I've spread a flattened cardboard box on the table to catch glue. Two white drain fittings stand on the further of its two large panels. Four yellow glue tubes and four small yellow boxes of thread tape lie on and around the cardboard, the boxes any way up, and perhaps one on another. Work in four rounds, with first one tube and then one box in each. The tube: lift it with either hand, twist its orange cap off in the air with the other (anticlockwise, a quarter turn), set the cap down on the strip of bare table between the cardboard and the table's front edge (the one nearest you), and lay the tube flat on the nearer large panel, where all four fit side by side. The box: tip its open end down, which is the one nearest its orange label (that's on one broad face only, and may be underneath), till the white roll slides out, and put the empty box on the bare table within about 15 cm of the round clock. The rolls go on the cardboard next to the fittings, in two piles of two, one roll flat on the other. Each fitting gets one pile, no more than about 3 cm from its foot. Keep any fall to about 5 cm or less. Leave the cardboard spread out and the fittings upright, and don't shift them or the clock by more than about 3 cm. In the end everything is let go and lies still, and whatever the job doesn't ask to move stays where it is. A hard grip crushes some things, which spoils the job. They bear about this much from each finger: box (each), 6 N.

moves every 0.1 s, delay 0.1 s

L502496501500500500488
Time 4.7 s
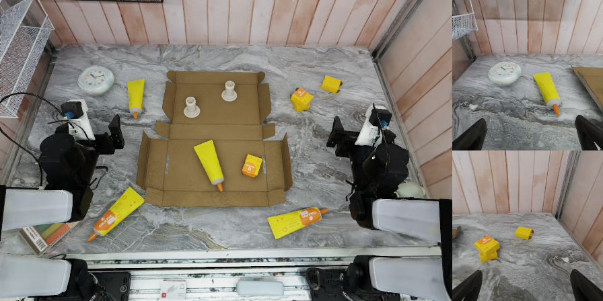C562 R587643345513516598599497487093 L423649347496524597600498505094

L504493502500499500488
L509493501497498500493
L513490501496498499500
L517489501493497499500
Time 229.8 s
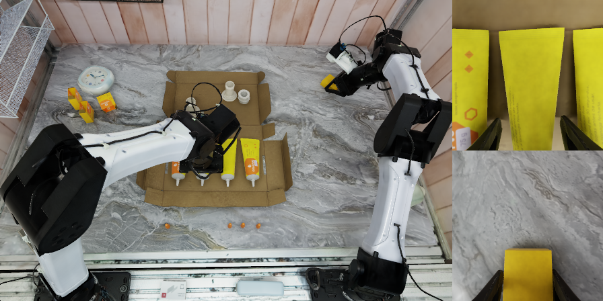C562 R591675400460582540572501570048 L489673324500598521600500501062

hold
hold
hold
R499503498
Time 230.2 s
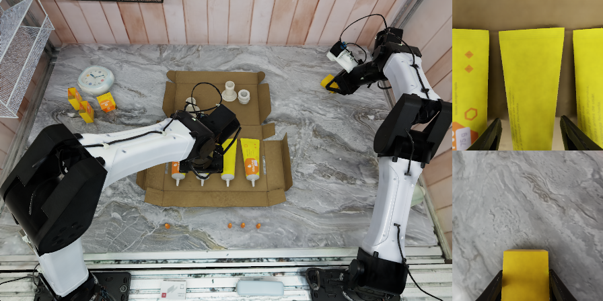C562 R592674400460582541572500570046 L489673324500598521600500501062

R499503498
R500502498
R500502498
R500502498
R500502499
hold
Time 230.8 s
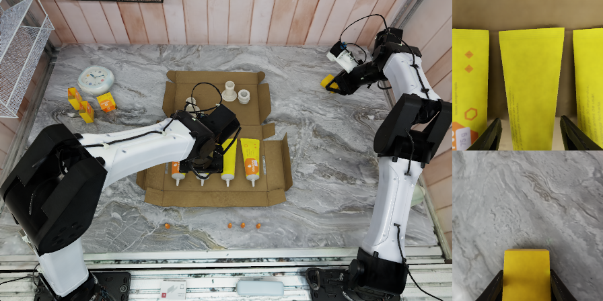C562 R591674400460582541572500570046 L489673324500598521600500501062

hold
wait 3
R500501500500500500495
R500501500500500500495
hold
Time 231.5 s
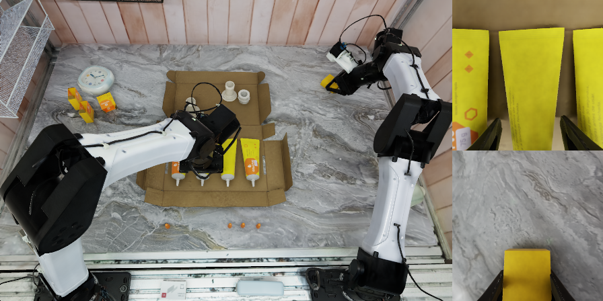C562 R591674400460582541572500570042 L489673324500598521600500501062

hold
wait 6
R501492498501500498500 L502491503501500499500
R503484497501500497500 L504482505503500498500
R506478490498501494500 L505475505503500498500
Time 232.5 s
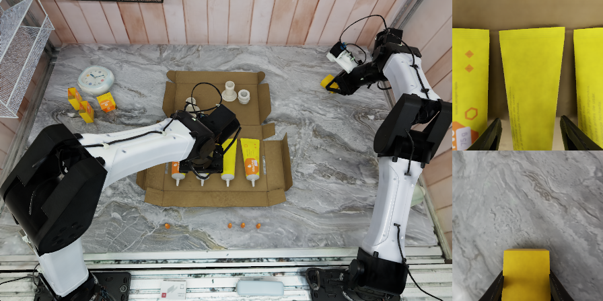C562 R591674400460582541572500570042 L489673323499598521600501501062

R510472484496501492500 L506468507504500497500
R508467476494501490500 L504464507503500497500
R506461470493501489500 L501464505
R498457471496501490500 L494468503
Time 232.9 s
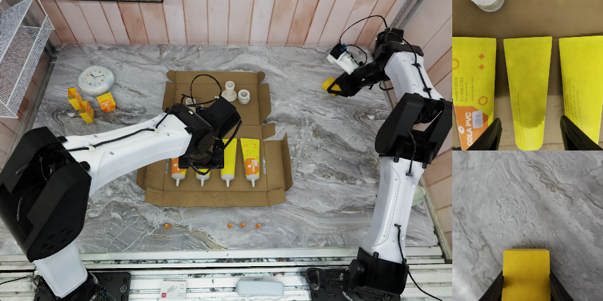C562 R592674396462585536572503570042 L490666324501597523600498501062

R493453476500501491500 L489472502
R482453479503501493500 L483483497499500501500
R475455482505501494500 L478490497498500502500
R471458484506502495500 L479495499
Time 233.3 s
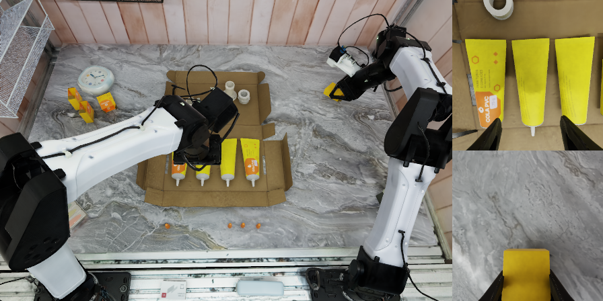C562 R587667384466590529571505570042 L487658323502597523600498500062

R471459486507503496500 L480498498
R471461488507503497500 L484499499
R470462488507504497500 L486498500
R468463489507504497500 L488497501
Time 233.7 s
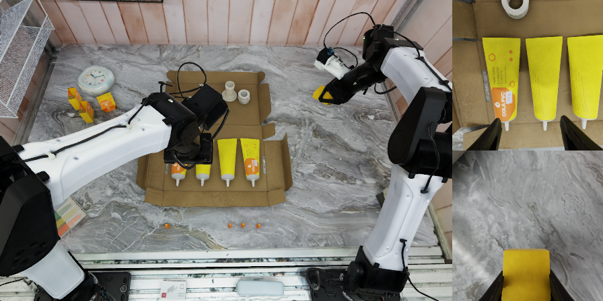C562 R577662378467590528571504570042 L483657323501598522600500500062

R467465488506505497500 L488498501
R466466490506505497500 L489498501
R466468491506505497500 L488499501
R466470492506505498500 L489498501
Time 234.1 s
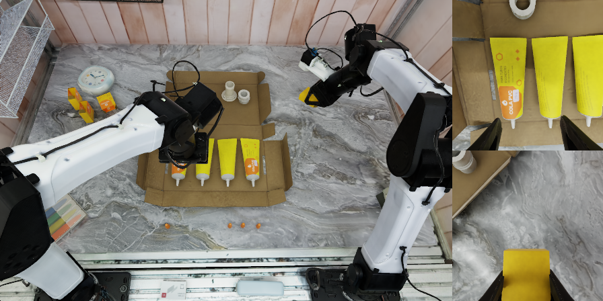C562 R563658372468590528571504570042 L480656323501598522600500499062

R465472493506506498500 L489498501
R464473494506506498500 L492502503
R463474496506506498500 L495507504
R463479500506506498500 L496507504
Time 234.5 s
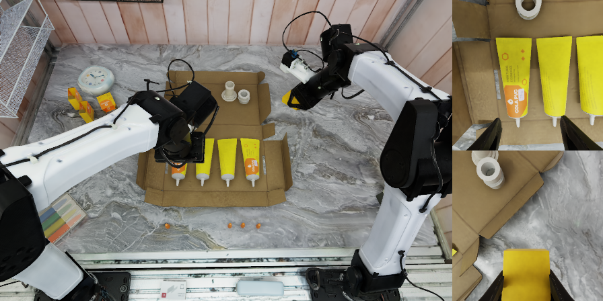C562 R550657369469591527571504570042 L478656322500598521600500499062

R463484502506506499500 L497506505
R463485504506507499500 L498504506
R462487506505507499500 L498504506
R461490508505507499500 L498504505
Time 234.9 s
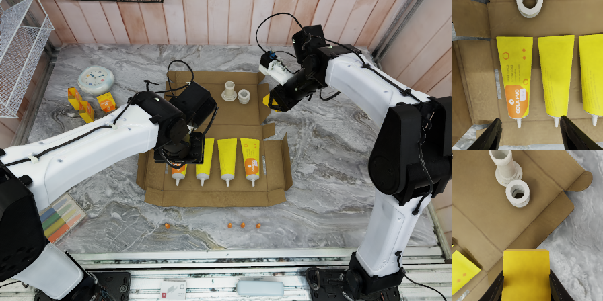C562 R538657367469591528572503570042 L478656322500598521600500499062

R461492512505506499500 L498504505
R461495513505506499500 L498504504
R461496514504506499500 L499504503
R461497514504506499500 L500504501
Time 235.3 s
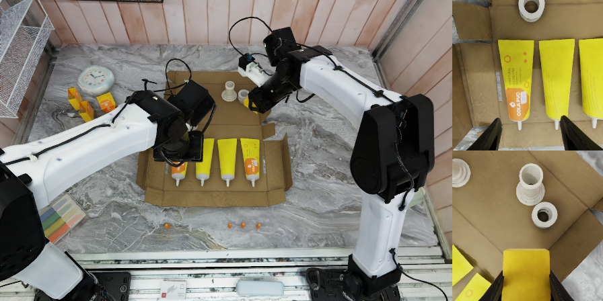C562 R523659367470592527573503569042 L478656324501597522600499500062

R462497514504506499500 L500504500
R465499513504506499500 L500504499
R468499513504506498500 L500503499
R473499514504506499500
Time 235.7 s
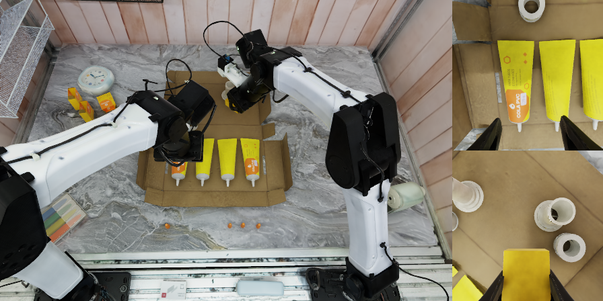C562 R511663370471592528573503568042 L478657324501598522600499500062

R478499514504505499500
R483500513505505500500
R486499513506504501500
R488494512508504502500
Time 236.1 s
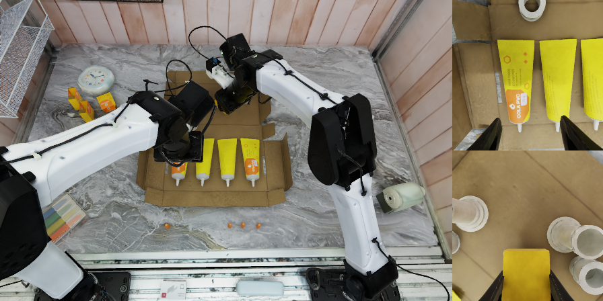C562 R504667371472592528575503567042 L478657324501598522600499500062

R488488513510503504500
R490487513511503505500
R493489510511503505500
R494485510512503507500
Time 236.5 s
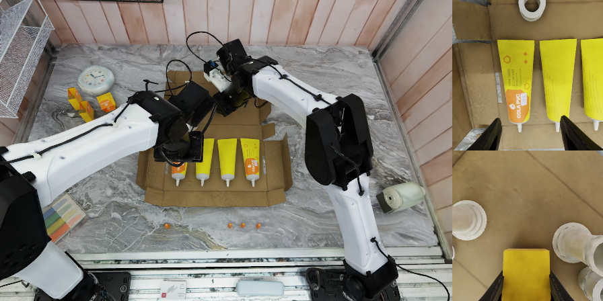C562 R503672372471591530575502566042 L478657324501598522600499500062

R492479512515503509500
R492479512516502510500
R492480513516502511500
R492479513515502510500
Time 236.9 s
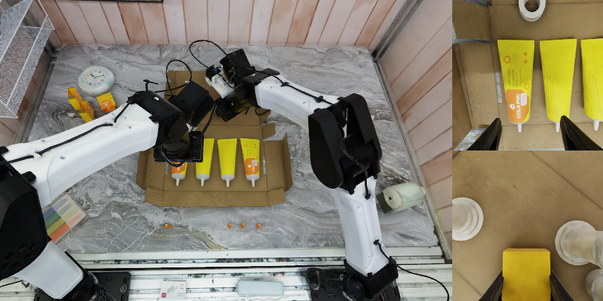C562 R503673372467587536575501566042 L478657324501598522600499500062

R492479512513502509500
R493482512510502507500
R494485511507502505500
R495488509505502504500
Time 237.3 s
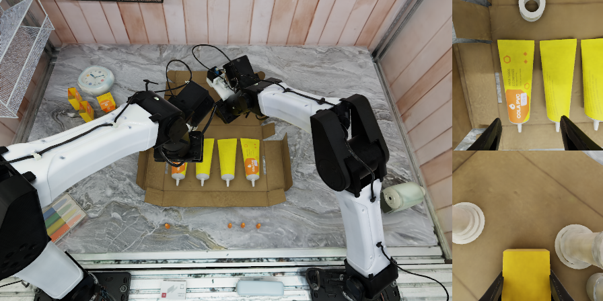C562 R502674372463583542575500566042 L478657324501598522600499500062

R496489508504502503500
R497489508504502503500
R497489508504502503500
R497489508504503502500
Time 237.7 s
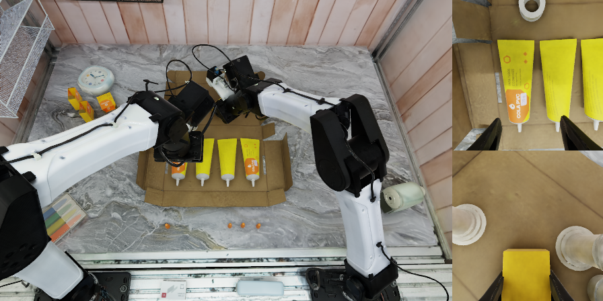C562 R502674373462583542575501566042 L478657324501598522600499500062

R497490508504503502500
R498489508504503502500
R498490508504502502500
R498491507504502501500
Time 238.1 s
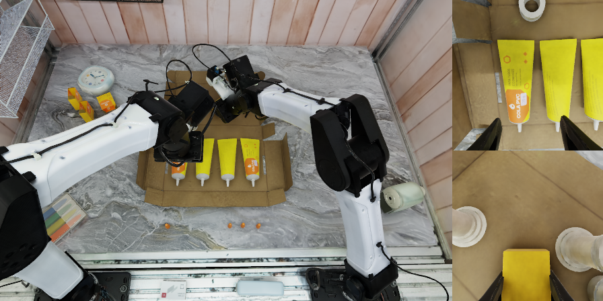C562 R501673373462582543576501565042 L478657324501598522600499500062

R499492505503501501500
R500493504
R499494502
R500495502
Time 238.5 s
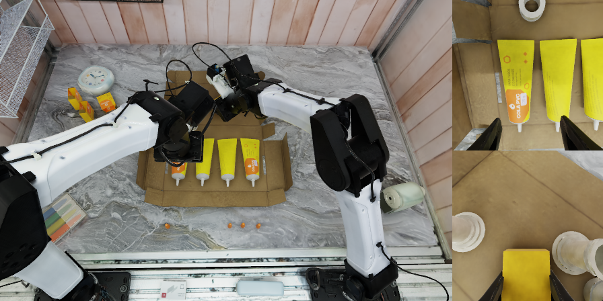C562 R501672374462581545576501565042 L478657324501598522600499500062

R500495501
R500495501
R499495501
R499495501
R499495501
R499495501
R500495501
R499495501
R499496501
R500496501
R500496501
R499495501503500502500
R498494502506500505500
R498495502508500507500
R499499501509500508500
R499502501509500508500
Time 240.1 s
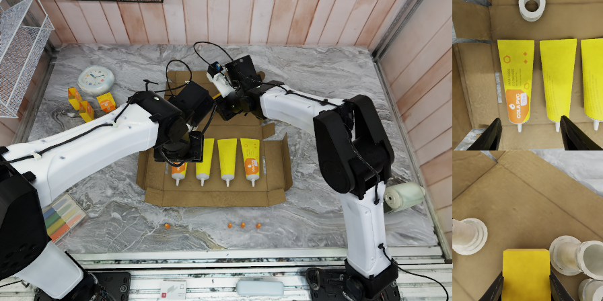C562 R501670375459576551576499564042 L478657324501598522600499500062

R498502501509500509500
R497500501509500510500
R496497501509499511500
R496495501510499512500
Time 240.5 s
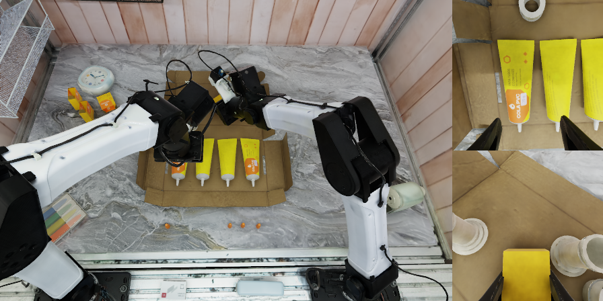C562 R500671374454569556576498564042 L478657324501598522600499500062

R497494501510499512500
R498494501511500512500
R498493501511500512500
R498494500511499512500
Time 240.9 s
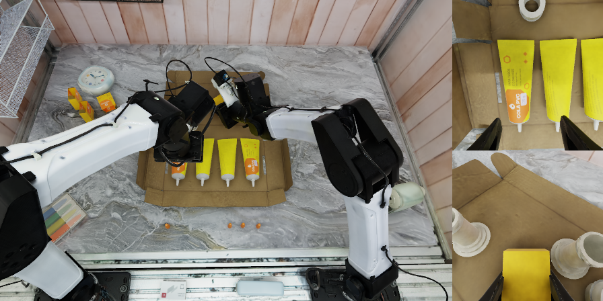C562 R500671374449560562577499564042 L478657324501598522600499500062

R498494500510499512500
R498495500510499512500
R499497499510499511500
R499500498510499511500
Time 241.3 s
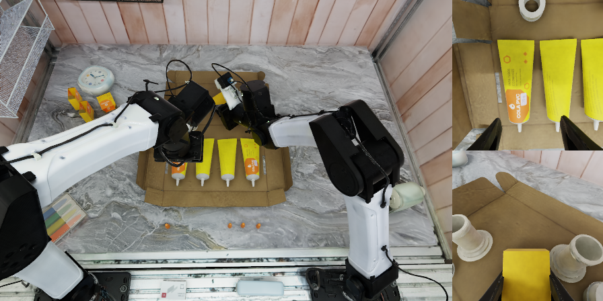C562 R500668375444549567577499564042 L478657324501598522600499500062

R500504497509499511500
R497503501506499508500
R495505504503499506500
R492509507
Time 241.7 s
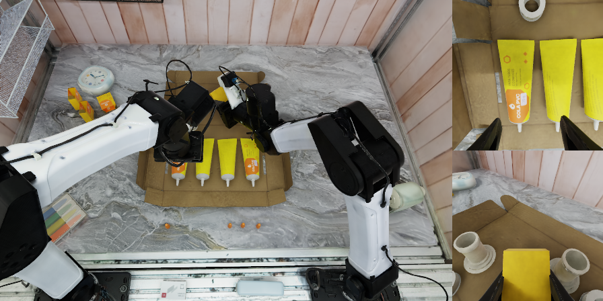C562 R500663376440535572577498564042 L478657324501598522600499500062

R490510509
R489510511
R490513510496500499500
R494511507495500498500
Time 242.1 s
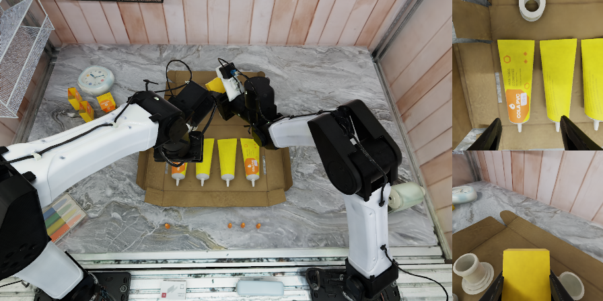C562 R497657380439530574577498564042 L478657324501598522600499500062

R497508503494500498500
R511511494493500497500
R523509488492500497500
R532500485494499498500
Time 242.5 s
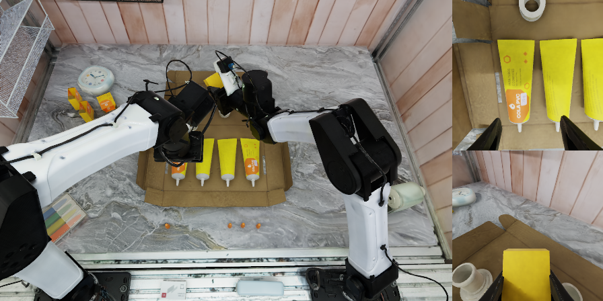C562 R497656381440533572577499564042 L478657324501598521600499500062

R537494486496499499500
R534493489
R528499487497498499500
R521505486497497498500
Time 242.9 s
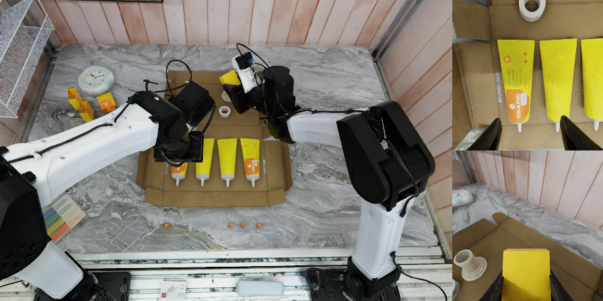C562 R510649380441533574579500562042 L478657324501598521600499500062

R517508486496496498500
R514509487497496498500
R513509488497497498500
R511509489497497498500
